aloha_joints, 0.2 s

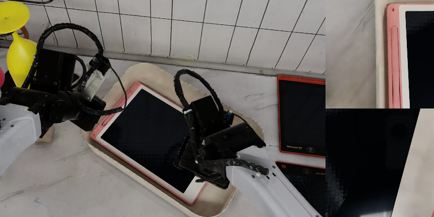R joints 31 139 119 -56 0 48, 453 -28 24, 21 13 -97, -26 -95 -18, 70. L joints -6 126 100 -31 10 17, 547 220 76, 52 -25 -82, -45 -89 -2, 3. Camera 160 24 766, 50 6 -86, 13 -99 1
[-0.101, 2.199, 1.747, -0.534, 0.178, 0.303, 0.04, 0.540, 2.427, 2.081, -0.969, 0.004, 0.832, 0.76]

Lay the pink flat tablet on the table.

[-0.112, 2.195, 1.743, -0.549, 0.203, 0.304, 0.00, 0.578, 2.341, 1.941, -0.741, 0.064, 0.843, 0.76]
